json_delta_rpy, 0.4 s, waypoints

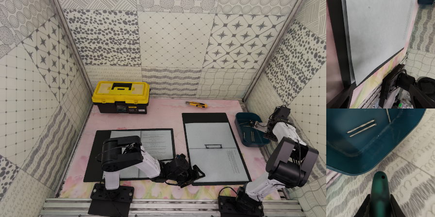R 348 -518 148, 38 -49 -79, 75 -34 57, 26. L 96 -101 53, 14 -82 -56, 15 -54 83, 85. Camera -208 67 902, 66 4 -75, 8 -100 3

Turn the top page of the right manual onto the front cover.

{"right": {"position": {"x": 0.6, "y": 0.8, "z": -0.4}, "rotation": {"roll": 0.2, "pitch": -0.2, "yaw": 0.0}, "grip": 0.00}, "left": {"position": {"x": -0.8, "y": -0.5, "z": -2.9}, "rotation": {"roll": 0.1, "pitch": 0.1, "yaw": -0.3}, "grip": 0.92}}
